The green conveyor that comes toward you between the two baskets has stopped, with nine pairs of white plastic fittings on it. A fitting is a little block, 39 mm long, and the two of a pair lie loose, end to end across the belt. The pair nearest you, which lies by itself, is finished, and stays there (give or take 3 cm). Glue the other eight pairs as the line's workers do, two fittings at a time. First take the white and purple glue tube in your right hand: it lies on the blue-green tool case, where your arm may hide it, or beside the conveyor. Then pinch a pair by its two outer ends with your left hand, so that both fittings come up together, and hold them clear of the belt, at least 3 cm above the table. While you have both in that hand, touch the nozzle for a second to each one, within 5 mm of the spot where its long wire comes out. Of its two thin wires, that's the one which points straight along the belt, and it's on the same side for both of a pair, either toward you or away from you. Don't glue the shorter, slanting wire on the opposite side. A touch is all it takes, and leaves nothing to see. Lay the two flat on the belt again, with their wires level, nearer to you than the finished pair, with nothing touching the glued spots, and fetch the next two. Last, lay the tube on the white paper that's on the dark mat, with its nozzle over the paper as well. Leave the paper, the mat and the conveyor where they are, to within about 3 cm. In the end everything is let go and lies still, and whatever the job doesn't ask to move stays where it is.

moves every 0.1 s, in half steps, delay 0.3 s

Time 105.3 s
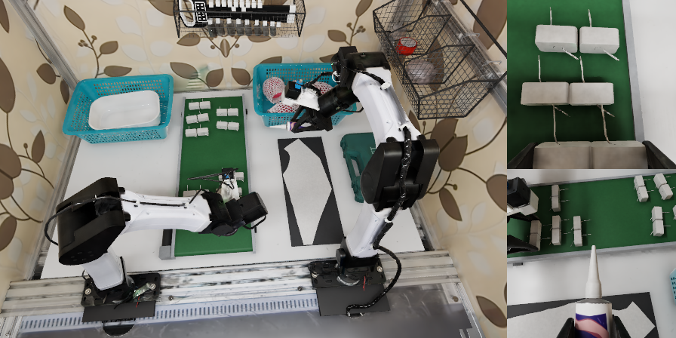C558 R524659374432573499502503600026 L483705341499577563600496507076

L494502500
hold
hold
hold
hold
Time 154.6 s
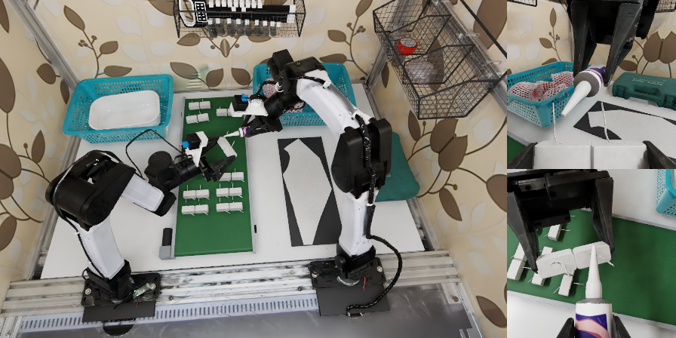C558 R494665377431572488473490596026 L480674371583494555555500416076

R619476470480538496490 L506510480486488503490
R587478469484530497490 L507520460471474506490
R564482473486524497490 L507538444457464510490
R540488479492516497490 L503554438443452513490
R525488484496510498490 L495566441432440518490
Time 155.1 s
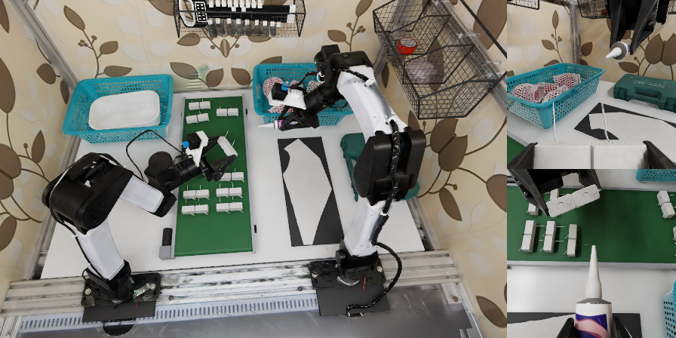C558 R519661377431573497495499600026 L481672368582495558558499418076

R519488488500508498490 L487584443426432522490
R519488492504506498490 L477600444421426528490
R519488494504506498490 L470608445421424532490
R519486494506506499490 L468598445423422532490
R514488495506504499490 L463588441427420532490
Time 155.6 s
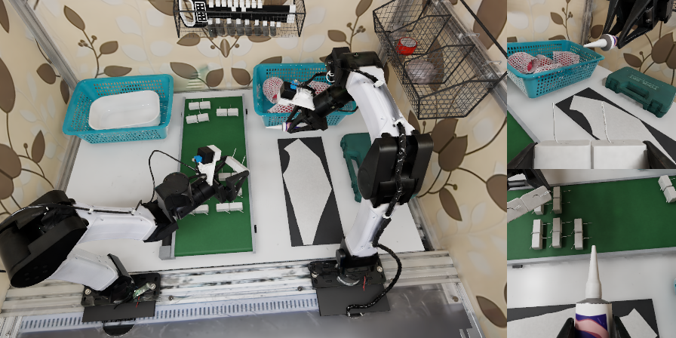C558 R522661375432573496500505600026 L489673349567518572574477437076

R508492497 L455586434429420534490
L445598433434424541490
R502506502 L433614432438430547490
R502506504 L416628449456446553490
R500504504 L406628466471460556490
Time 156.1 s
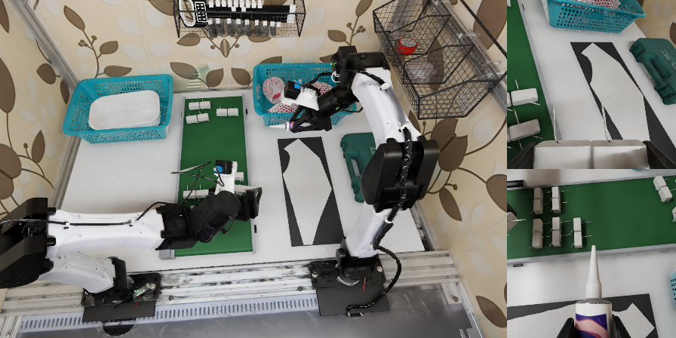C558 R524659374432573500502502600026 L494678337541552575590465475076

R500502504 L411618481484474553490
R500500504 L427604488492484549490
R500502504 L443582491495492542490
R500502504 L450566494497494536490
L454554494499496532490
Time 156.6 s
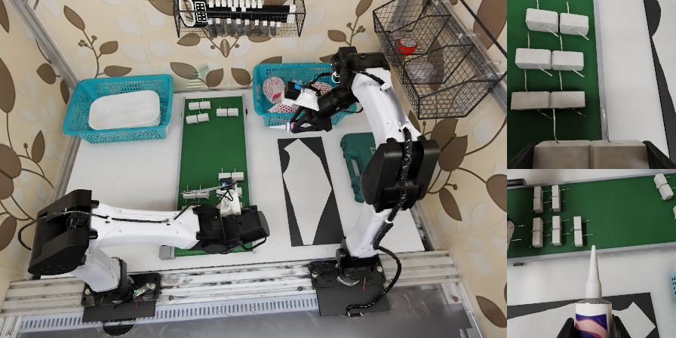C558 R524659374432573499502503600026 L488696329510576564598483505076

L454550494499496532490
L456542494500498528490
L458534497502498526490
L460526497502498522490
L460526497502498522490
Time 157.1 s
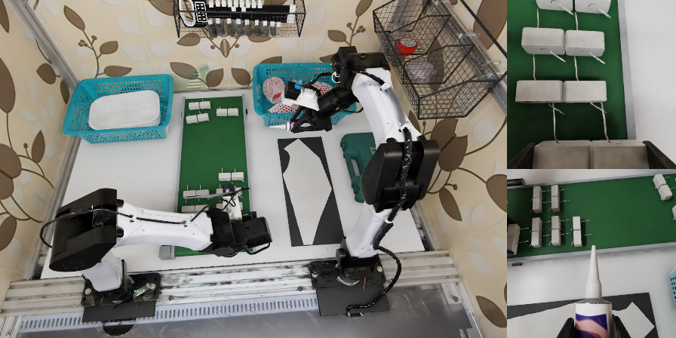C558 R524659374432573500502502600026 L485704328501578562599493507076

L460526497502498524490
L460526497502498524490
L464522497502498520490
L472514498501498514490
L484504501501498508490
L496500502
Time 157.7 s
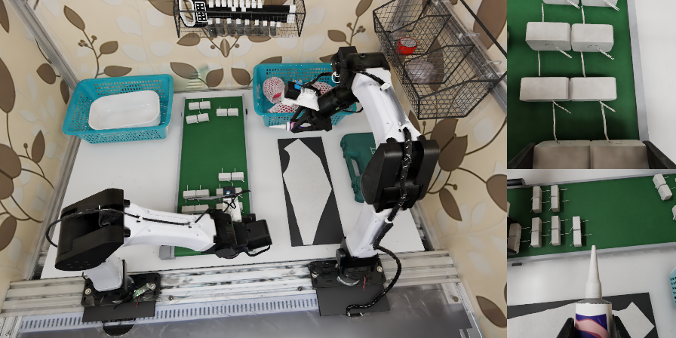C558 R524659374432573500502503600026 L483707328497578562600498508076

hold
L504498500
L506496500
L506496500
L506496500
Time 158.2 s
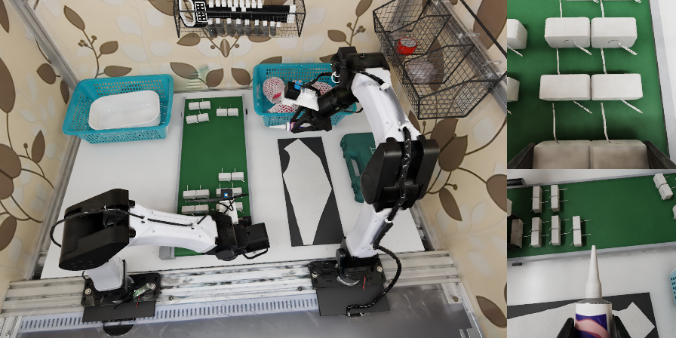C558 R524659374432573500502503600026 L480708328491577563600504509076

L506496500
L506496500
L506496500
L506496500
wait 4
L500500500500500500519
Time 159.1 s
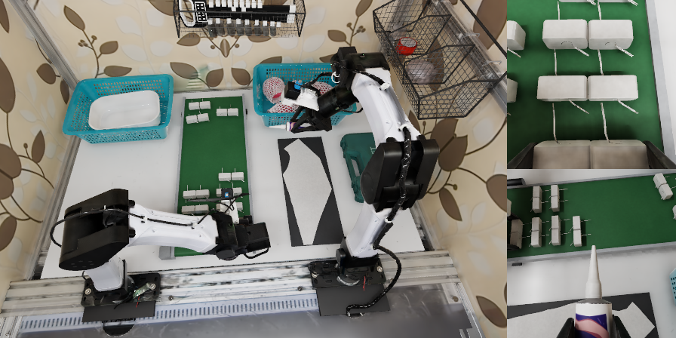C558 R524659374432573500502503600026 L480708328492577563600503509076

L500500500500500500519
L500500500500500500514
hold
hold
hold
L500480500501500492500
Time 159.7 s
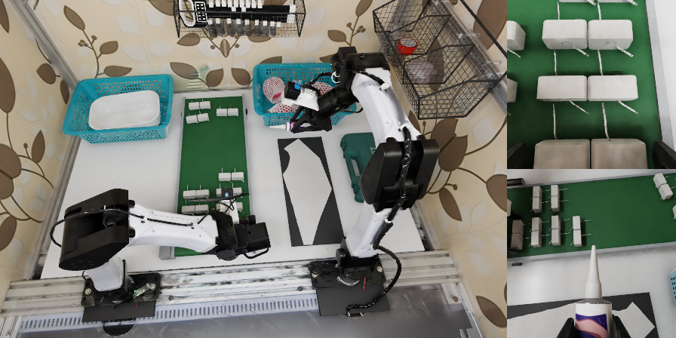C558 R524659374432573500502503600026 L480708328492577563600503509093

L500462500503500484500
L500428502506500472500
L500404502507500462500
L483406537509500467500
L470422572508498475500
L450460616505496492500
L448488640502498502500
L452502649499502508500
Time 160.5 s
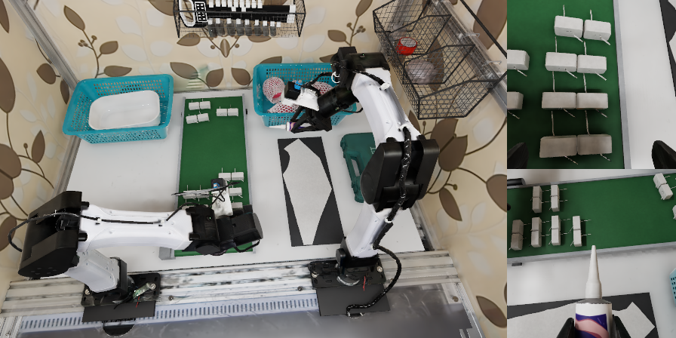C558 R524659374432573500502503600026 L481692331506574567598483509093

L461504651499506508500
L471502654501510508500
L479494661504510504500
L478488663506510502500
L476486665506510502500
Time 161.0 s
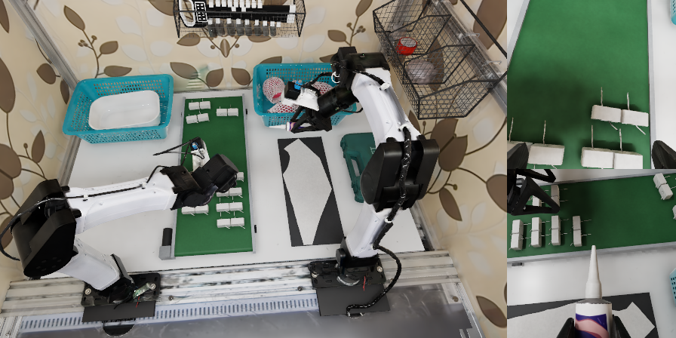C558 R524659374432573500502503600026 L466689360496573568597486521093

L472488666506508504500
L468490666506508504500
L466492664506506504500
L463496661506506504500
L466510644501506506500
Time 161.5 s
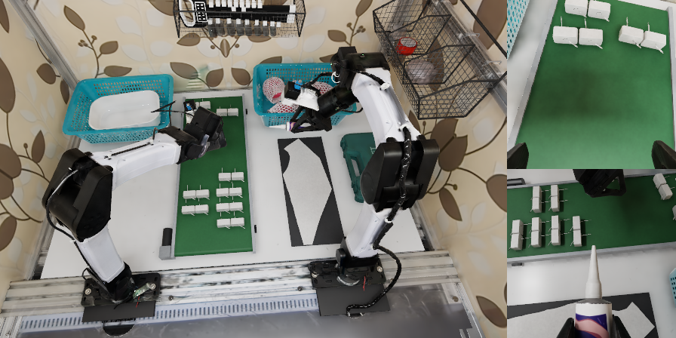C558 R524659375432573500502503600026 L456689396489572568597492524093

L468528624495506508500
L477548582490508505500
L488560551488508505500
L494546522490508501500
L501526512494508500500
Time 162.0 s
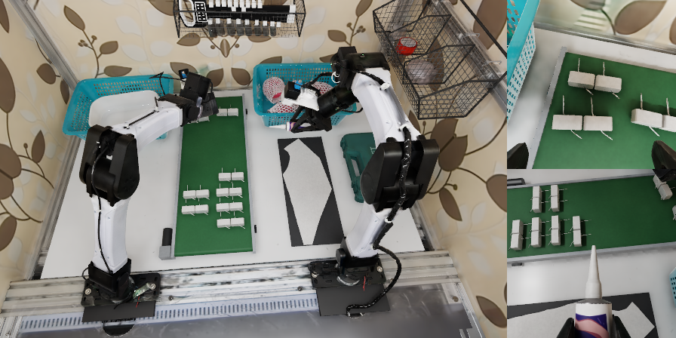C558 R524659375432573500502503600026 L448690425484570570596496527093

L503508508498508496500
L503498512502506496500
L501498512502504496500
L501498512502504496500
L501498512
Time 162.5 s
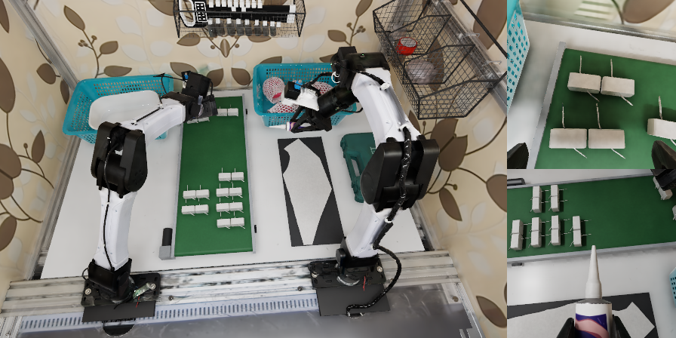C558 R524659375432573500502503600026 L447696426483573566597500525093

L501502510
L501504506
L504504504
L502502502
hold
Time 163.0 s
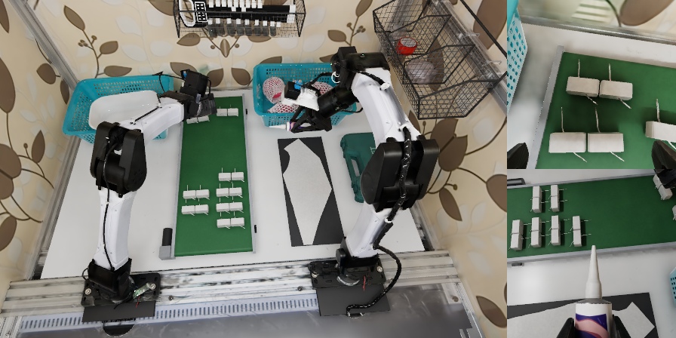C558 R524659375432573500502503600026 L447695427486573566597498523093

hold
hold
hold
L498516502496500502500
L496532504494500501500
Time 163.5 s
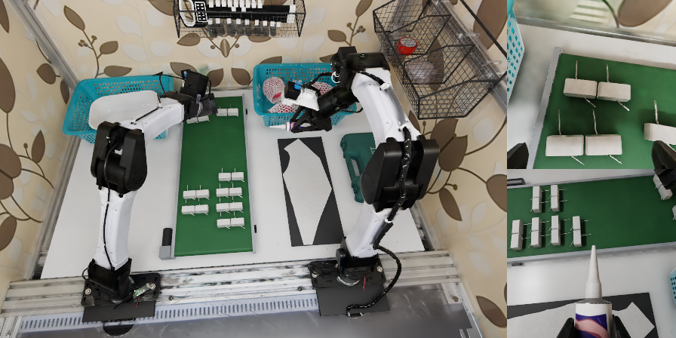C558 R524659375432573500502503600026 L447696428486573567597498523093

L494544503492500503500
L492546501492500503500
L494530501494500501500
L496518502496500502500
L498510502
L498512502498500502500
L496516500
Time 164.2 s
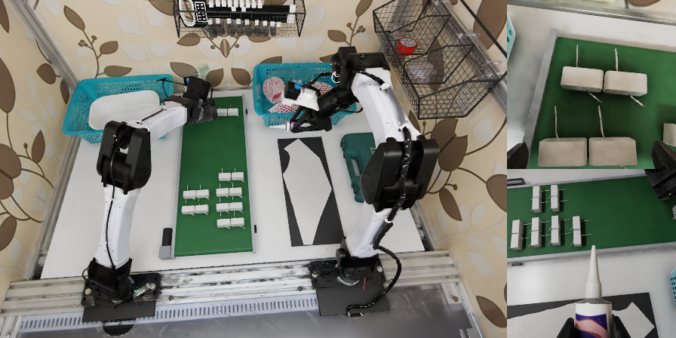C558 R524659375432573500502503600026 L446704428485576563597501523093

L496518498496498502500
L496518498
L496516498496498502500
L496510498
L496504500
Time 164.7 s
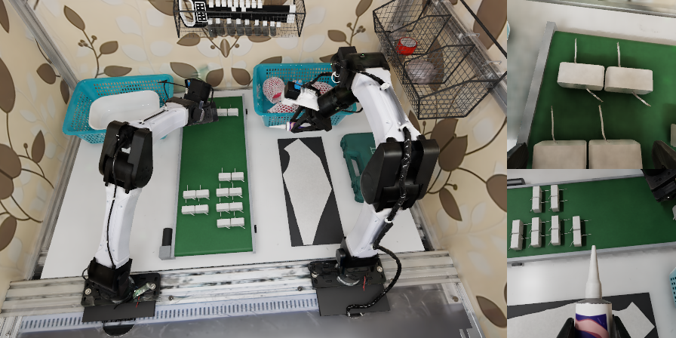C558 R524659375432573500502503600026 L446707428484577562597502523093

L496500500
L496498500
L496500498
L496502496
L494502496
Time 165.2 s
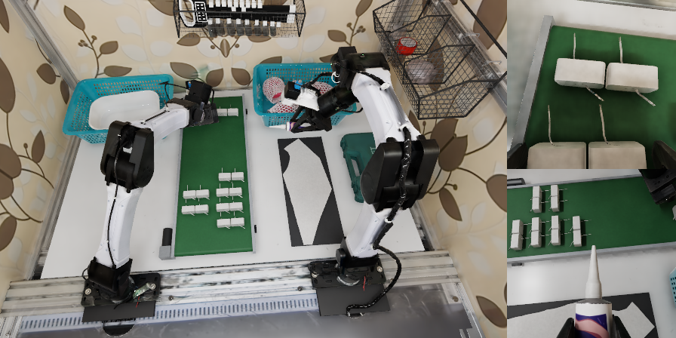C558 R524659375432573500502503600026 L446708428484577562597502523093

L496502496
L496500498
hold
hold
hold
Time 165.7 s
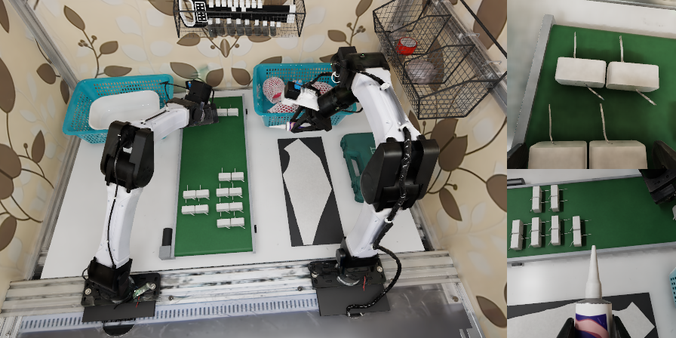C558 R524659375432573500502503600026 L446709428484578561597503523093

hold
L498500500500500500467
L498500500500500500467
L500500500500500500482
L500500500500500500485
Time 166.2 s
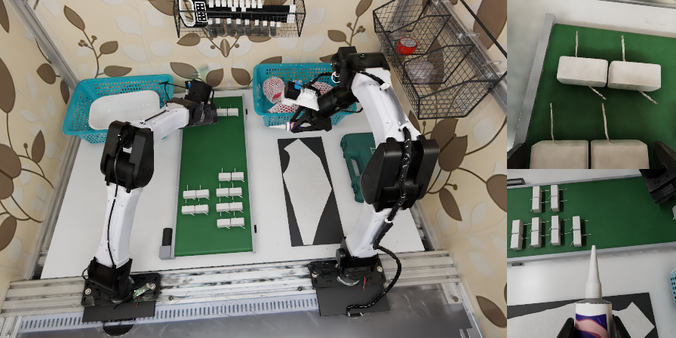C558 R524659375432573500502503600026 L446709428484578561597503523078

L500500500500500500485
L502500500500500500485
L502478502504500498490
L502456504508500497490
L503422506514500495490
L503388508521500492490
L515356491533510487490
L526334476544520484490
L545354444552540480490
L568382429560556479490
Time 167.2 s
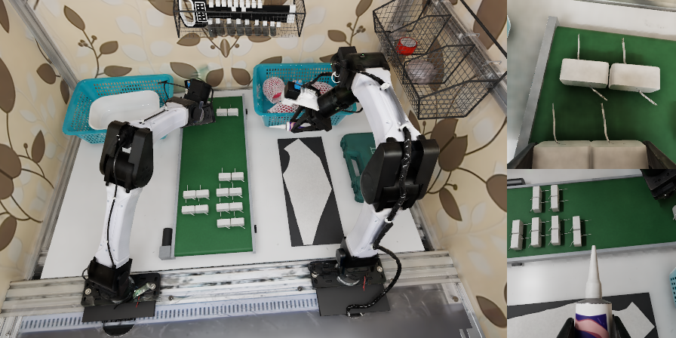C558 R524659375432573500502503600026 L446704427484576563597501523076

L583414417562568477490
L599420418564574477490
L605406420570576476490
L605390418575578472490
L604380412579578470490
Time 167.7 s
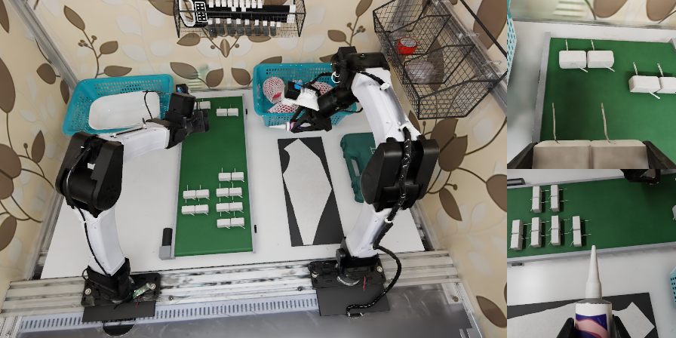C558 R524659375432573500502503600026 L450695409509562578599489497076

L602378404579578470490
L601382396579578472490
L598384386579580472490
R483500491500494500490 L590384387576576474490
R467500483500488500490 L584394387572572474490
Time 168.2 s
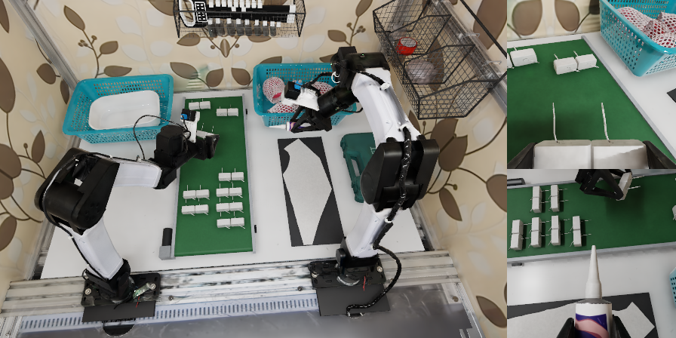C558 R524659375432573500502503600026 L462691394545538581589483459076

R437500467502478500490 L568416401560560479490
R410502450502468502490 L553438412549550484490
R396512453510466503490 L536448435537534489490
R399520464518468505490 L522456452529524492490
R417534483516478505490 L515466463520516496490
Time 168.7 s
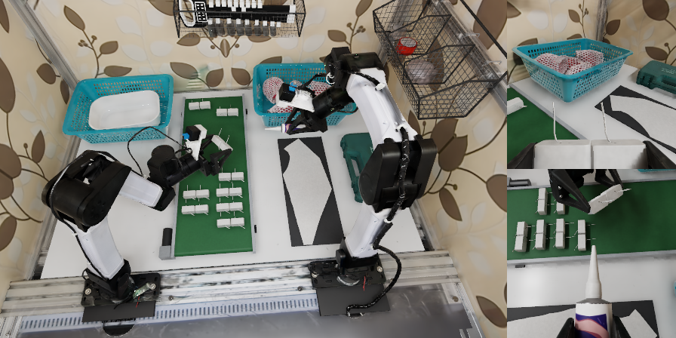C558 R519659372432573495496502600026 L476681378576506565565491425076

R434536499512484505490 L511478469514512499490
R457536514506494502490 L510486473510510499490
R472544520498498500490 L508488473510510499490
R485540515492500497490 L508486477508508499490
R490528503494500498490 L505488486506506499490
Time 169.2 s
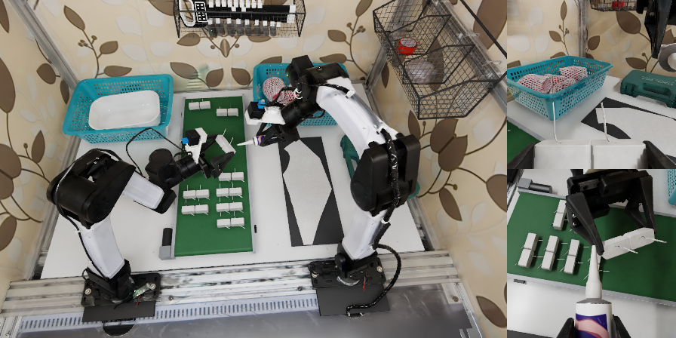C558 R501664367432572487476495597026 L478676374581497559559496419076

R492512497 L502490494
R494504496 L500490498
R495504494 L500492500
R495504494 L498494500
R495504494 L498494500
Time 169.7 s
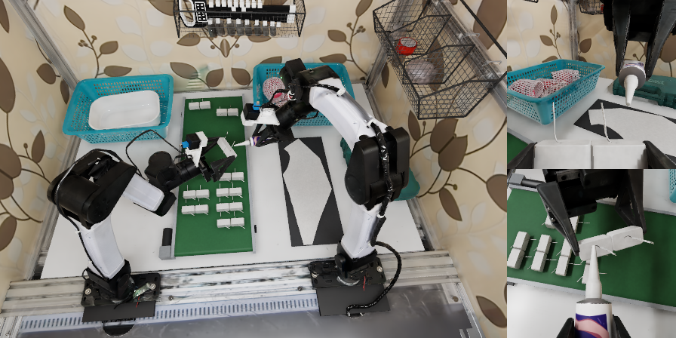C558 R499668370433573486476497597026 L480676371584495555555499416076

R497504494 L498494502
R500504496 L498498502
hold
hold
hold
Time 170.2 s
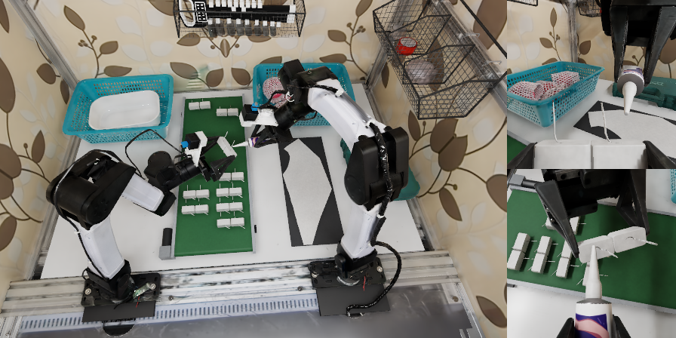C558 R499669369433572485476497597026 L480674371584494555555500416076

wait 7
R498500502
R494502505
R491506509498498500490
R489510511
R489518511496498498490
R489524511494498498490
R489526511492498497490
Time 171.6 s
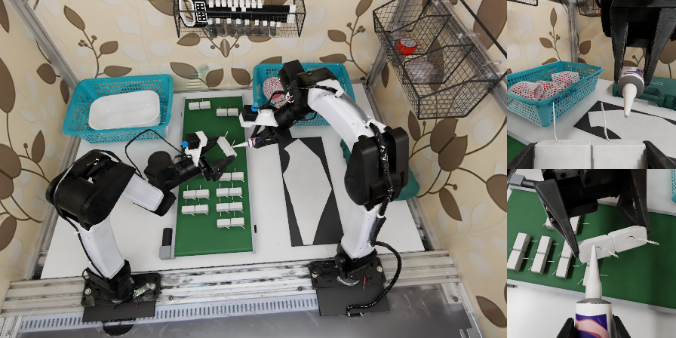C558 R498669369433572485476497597026 L480675371584494555555499416076

R491526511492498497490
R491526511492498497490
R491522511494498498490
R491522509494498498490
R491518507
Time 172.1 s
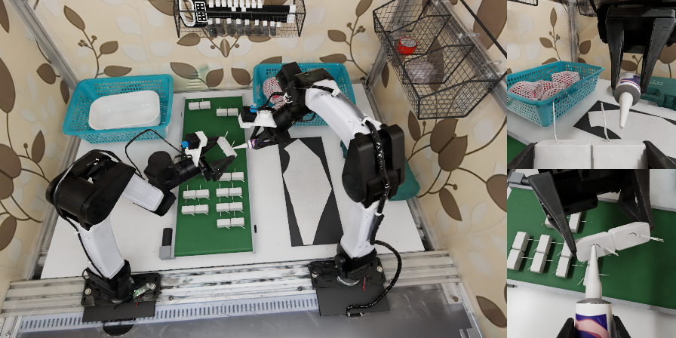C558 R498672369433573483475500597026 L480675371584494555555499416076

R491514507
R491512507
R491512507
R491512507
R493512507
R494510505
R498506504
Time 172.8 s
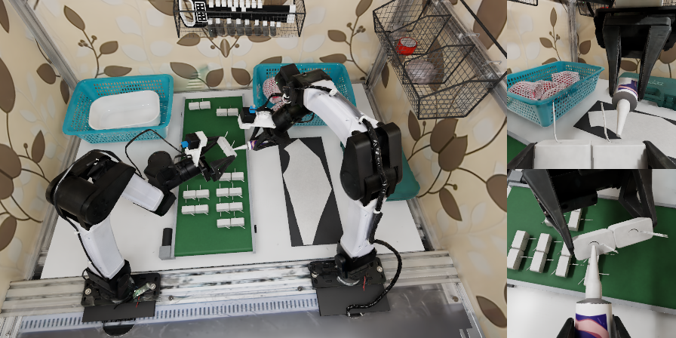C558 R498674370434573482475502597026 L480675371584494555555499416076

hold
hold
hold
hold
hold
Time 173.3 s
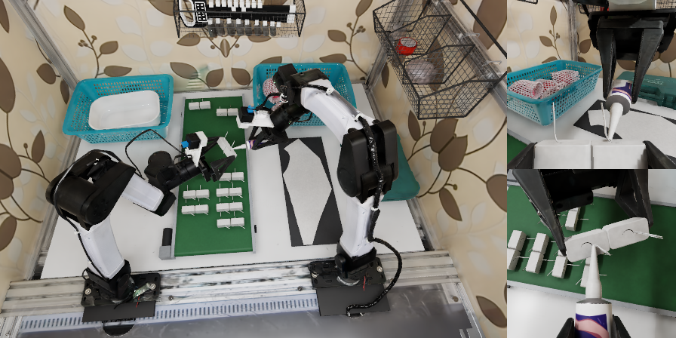C558 R497675371434573481475503597026 L480675371584495555555499416076

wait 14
R500484496504502500490
R502468494508502503490
R505440488515502507490
R507414485525502510490
R503406492527500512490
R496412506527500512490 L502508500
R486444527519500508490 L502510500
R481468537515500507490 L502510500
R481502539506500502490 L500510502
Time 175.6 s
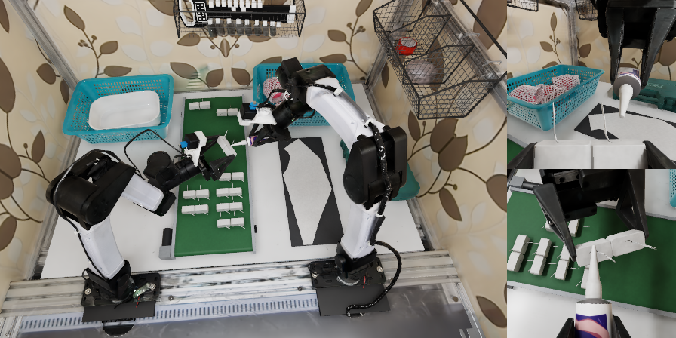C558 R497666370432572486474495597026 L480673371583492555555500416076

R483532535498502498490 L500508500
R485538531496502498490 L500506500
R488532527496502498490
R492510523
R494496520506502502490
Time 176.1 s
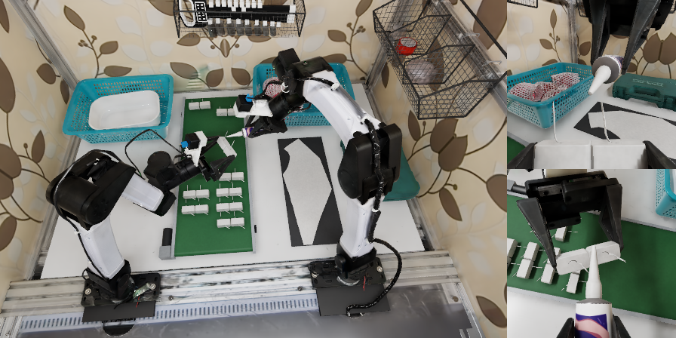C558 R494666374432572487474493596026 L480674371584494555555500416076

R497488514508502503490
R497486514508502503490
R499488512508502503490
R499488512508502503490
R499490510506502502490
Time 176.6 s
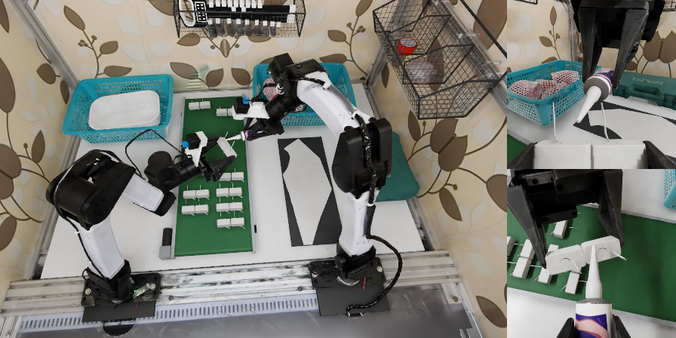C558 R493670376433572484473496596026 L480675371584495555555499416076

R499492510506502502490
R499492508506502502490
R500492506
R502494504
R502494500
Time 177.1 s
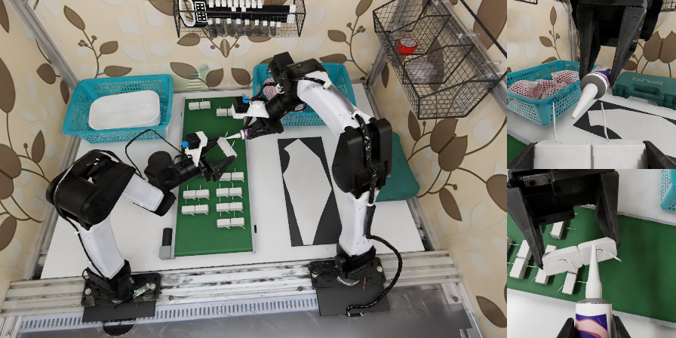C558 R493669377432572485473494596026 L480675371584495555555499416076

R504494498
R504496498
R504496498
R502496498
R502496496
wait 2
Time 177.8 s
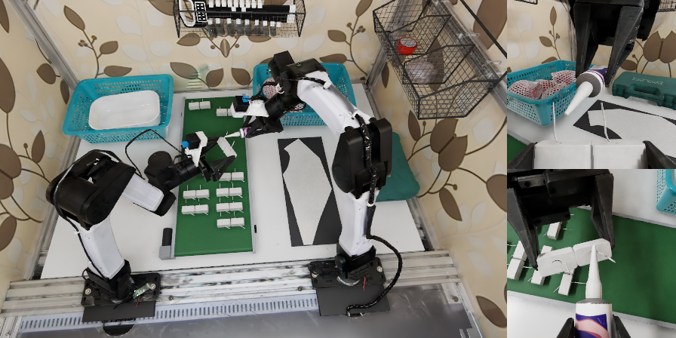C558 R493669378432572487474493596026 L480675371584495555555499416076

R502504498
R500506498
R500506498
R498510502
R496512506
R495518510496500498490
R493524511
R493530513492500497490
R493536513492498495490
R493536513492498495490
R493532511492498497490
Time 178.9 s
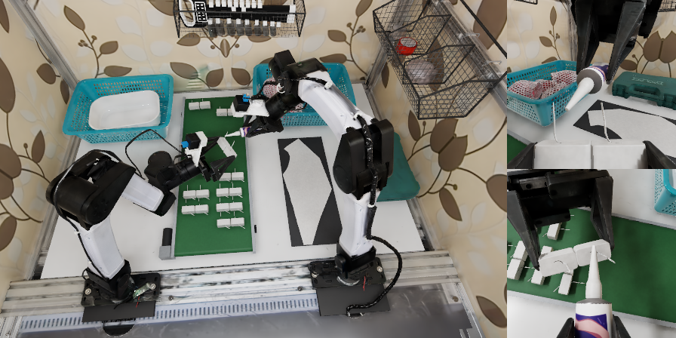C558 R493668377432572488474492596026 L480675371584495555555499416076

R493526509494498498490
R493526509494500498490
R493526509494500498490
R493524509494498498490
R493522509
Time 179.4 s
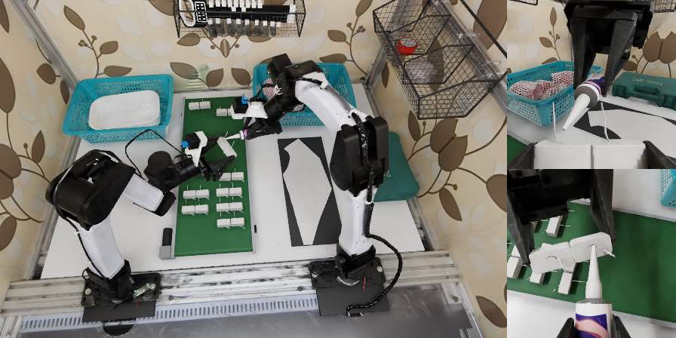C558 R492672378433573485474496596026 L480675371584495555555499416076

R495520508
R496516506
R496514506
R496514504
R498510500
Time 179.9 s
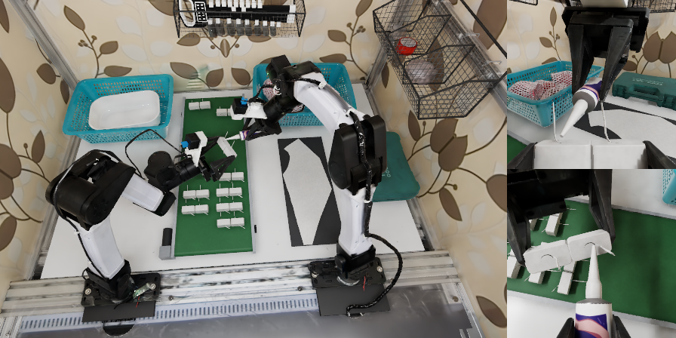C558 R492674379433573484474497597026 L480675371584495555555499416076

R498504498
hold
hold
hold
hold
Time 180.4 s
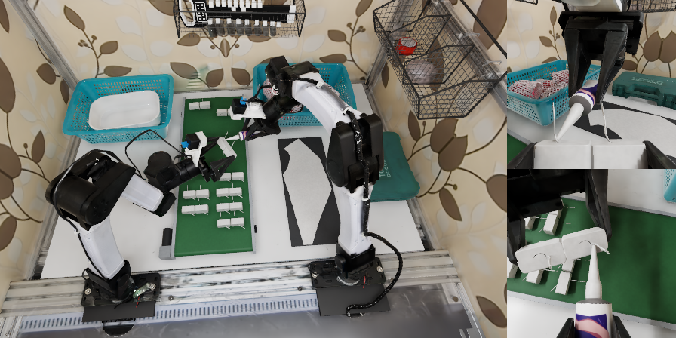C558 R492675380434573483474499597026 L479675371584495555555499416076

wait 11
R500484496504500502490
R502468494508500505490
R505436488515500507490
R507406483523500512490
R543394488527502512490
R576398498527502512490
R615428497509516507490
R643458496492532501490
R634474481482538497490 L497506490494494501490
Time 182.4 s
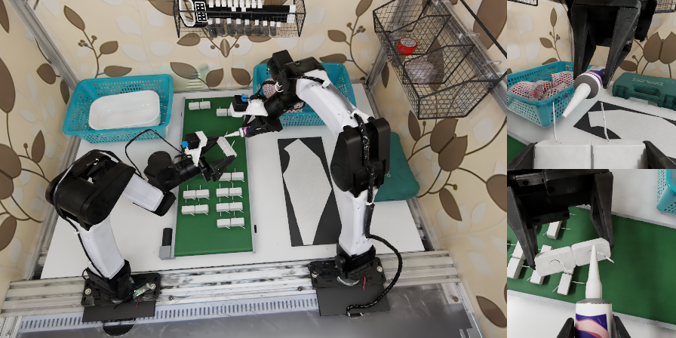C558 R494665378431572489473489596026 L480675371583494555555499416076

R615476465476538496490 L492510479488488503490
R583476465482532497490 L484520456471476506490
R565480469484528499490 L475538442457464508490
R540486475490518499490 L463554433443452511490
R525486484494512500490 L453568434433444512490
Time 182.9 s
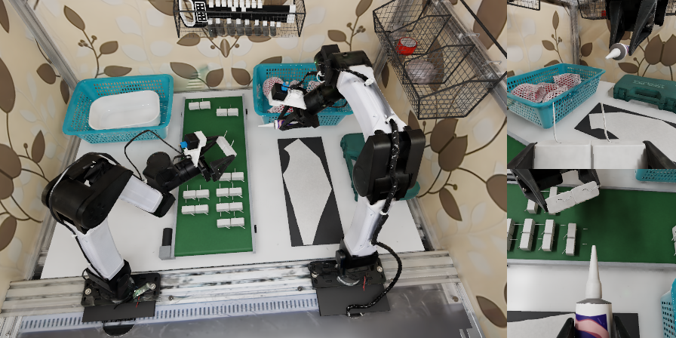C558 R519661378431573497494498600026 L479672368581495558558498418076

R515488487498508500490 L445584435424436516490
R513486489500506500490 L437602435420432519490
R513488491502506500490 L429618432416430525490
R513486491502506500490 L419632431413428531490
R511488493502506500490 L415624431415426533490
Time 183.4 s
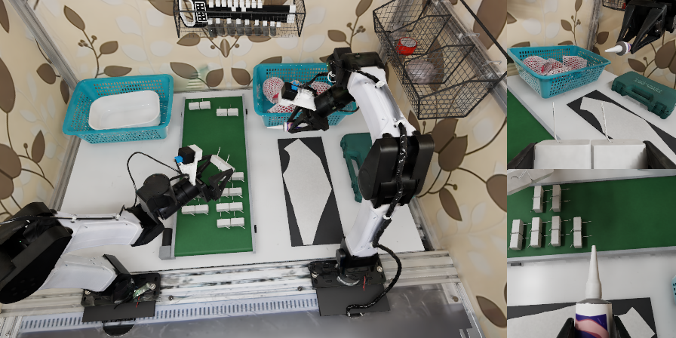C558 R522661376432573497499504600026 L477669350567511574574475437076

R506490497 L412606426421424534490
R502496500 L406604428431428538490
L397610431438432545490
R502504502 L396624451453448554490
R502504502 L400626468469462560490
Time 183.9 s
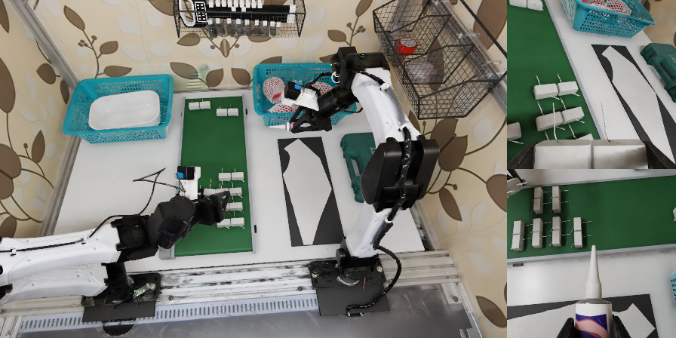C558 R524659374432573499502503600026 L473679335544549576588460475076

R500504502 L413612481481476557490
L429596488488486553490
L441574491492492546490
L445560491495496542490
L448550494497496536490
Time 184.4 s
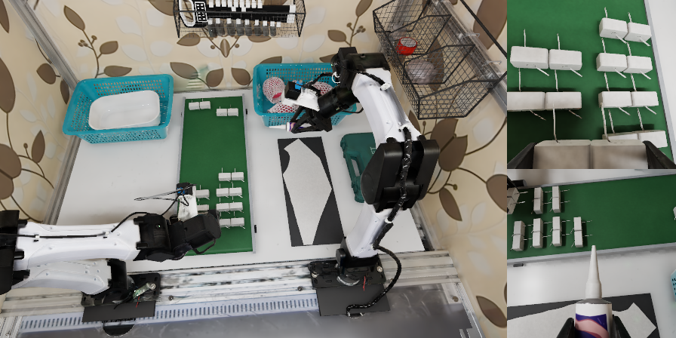C558 R524659374432573499502503600026 L463697327512574566598480505076

L448546494497496536490
L452538494499498532490
L454528494500498528490
L456522496502498524490
L456520496502498524490
